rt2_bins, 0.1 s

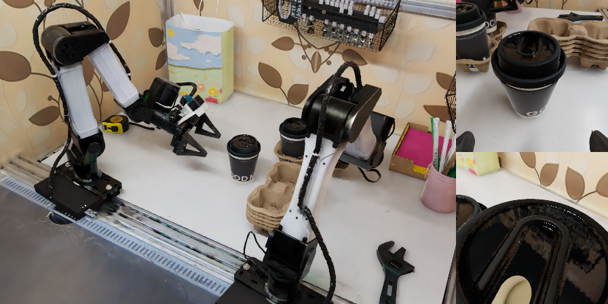R 455 -189 106, 60 72 -35, 77 -64 1, 76. L 247 84 96, 26 -90 -35, -96 -28 1, 92. Camera -533 -560 763, 66 49 -57, 60 -80 0

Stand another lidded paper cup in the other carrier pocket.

0 128 128 126 128 128 128 46 128 128 128 128 128 128 0
